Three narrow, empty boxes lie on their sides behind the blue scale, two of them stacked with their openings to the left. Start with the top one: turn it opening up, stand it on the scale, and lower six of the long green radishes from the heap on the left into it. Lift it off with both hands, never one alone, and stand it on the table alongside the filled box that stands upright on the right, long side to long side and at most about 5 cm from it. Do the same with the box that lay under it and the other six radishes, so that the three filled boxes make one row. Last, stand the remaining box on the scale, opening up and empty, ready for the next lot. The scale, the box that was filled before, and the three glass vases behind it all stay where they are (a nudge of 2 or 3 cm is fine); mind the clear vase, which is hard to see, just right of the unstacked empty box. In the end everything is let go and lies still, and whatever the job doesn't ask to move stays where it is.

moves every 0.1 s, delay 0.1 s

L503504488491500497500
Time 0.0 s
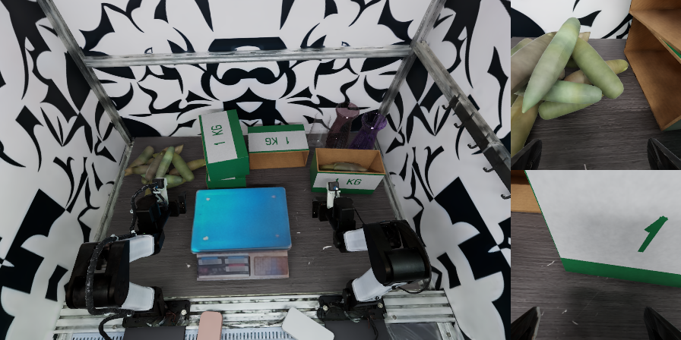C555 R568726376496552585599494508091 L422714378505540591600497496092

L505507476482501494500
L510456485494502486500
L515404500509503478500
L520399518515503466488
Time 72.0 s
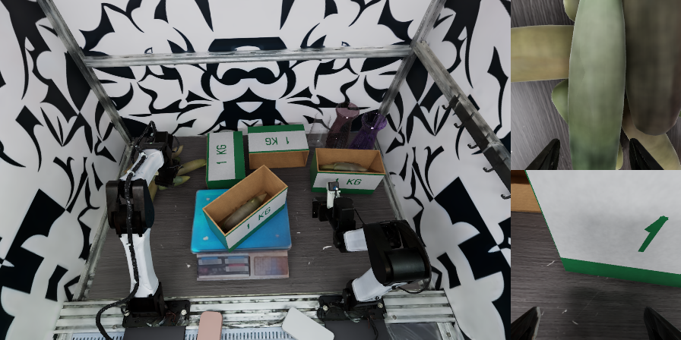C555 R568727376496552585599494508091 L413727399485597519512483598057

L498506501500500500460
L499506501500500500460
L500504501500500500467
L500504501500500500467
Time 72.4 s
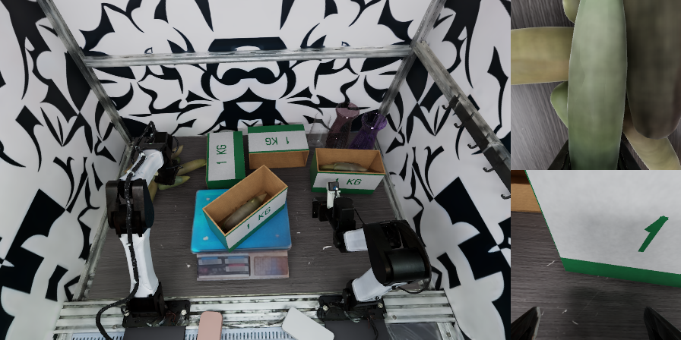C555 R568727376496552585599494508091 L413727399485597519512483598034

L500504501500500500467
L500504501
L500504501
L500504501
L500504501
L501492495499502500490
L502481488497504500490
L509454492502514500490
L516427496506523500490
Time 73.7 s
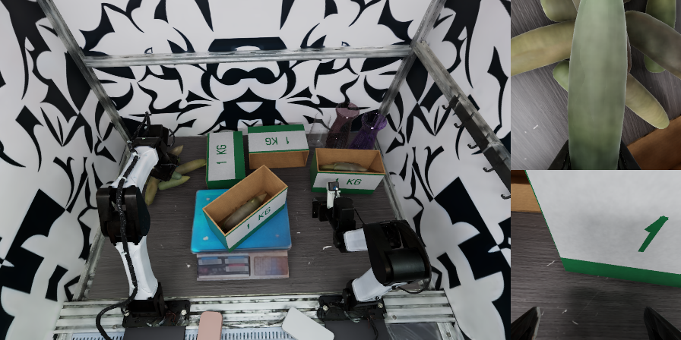C555 R568727376496552585599494508091 L419710396493596527541478589034

L544450464506551501490
L542454465507551501490
L542450466510551501490
L543447466512551500490
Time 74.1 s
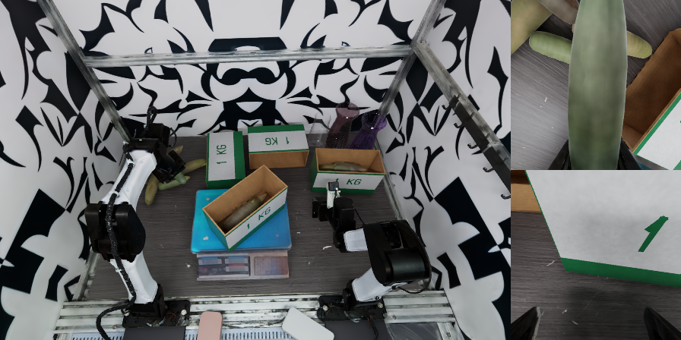C555 R568727376496552585599494508091 L430699387507595530577475559034

L543445466514551500490
L543446465515550499490
L542448464516550499490
L542447464518550499490
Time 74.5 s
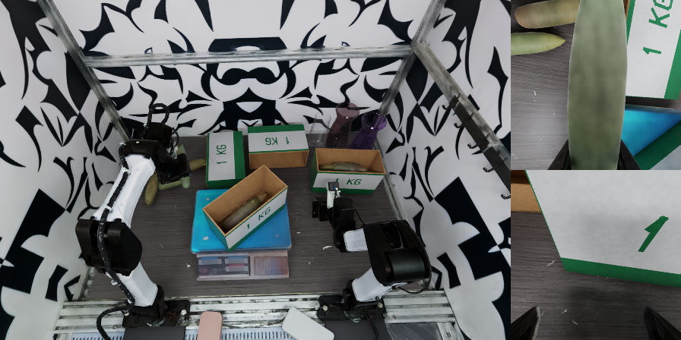C555 R568727376496552585599494508091 L440689380520593532594472521034

L542446465519550498490
L542444465521550497490
L540442465522549496490
L539441463522548496490
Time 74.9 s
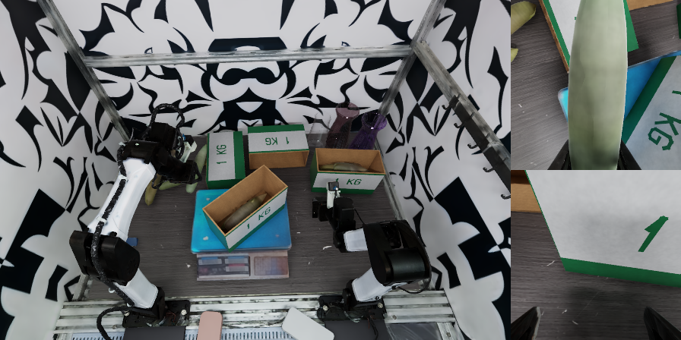C555 R568727376496552585599494508091 L453679370537589527591473468034

L539443464520541497490
L539445466517534498490
L551459456509526499490
L562472447502521501490
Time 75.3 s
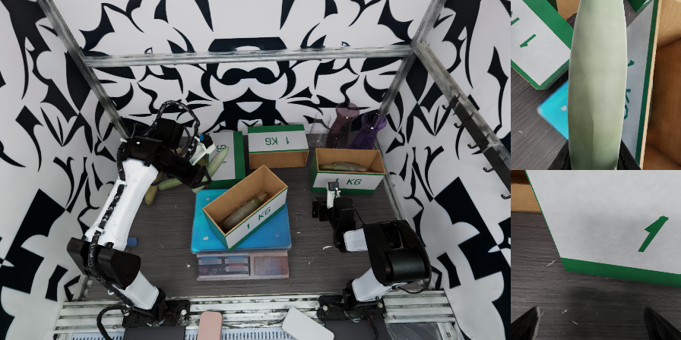C555 R568727376496552585599494508091 L465668362546586523571480433034

L565489444496516503490
L558497448494510505490
L539498467495503504490
L525496480497500502490
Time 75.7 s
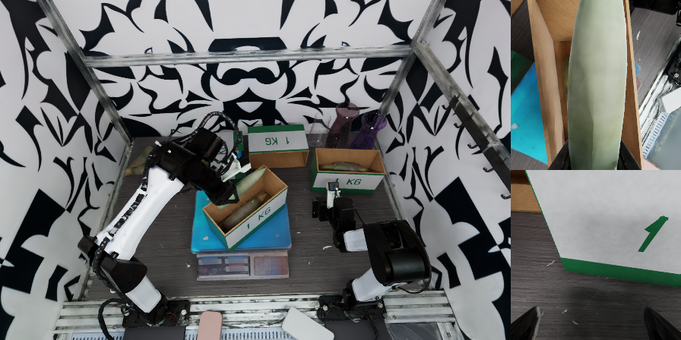C555 R568727376496552585599494508091 L487668345546589507554479418034

L511489492500497500490
L504485497503497498490
L501483498503497497490
L502483498503498497490
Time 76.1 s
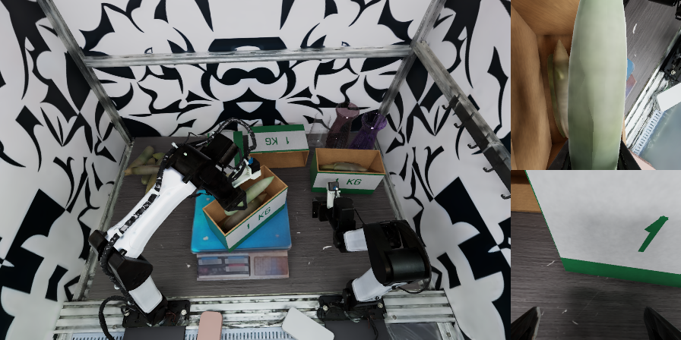C555 R568727376496552585599494508091 L490670343542590504555478420034

L502483497503499497490
L502483497504499497490
L502486497503500497490
L500490497502500498490
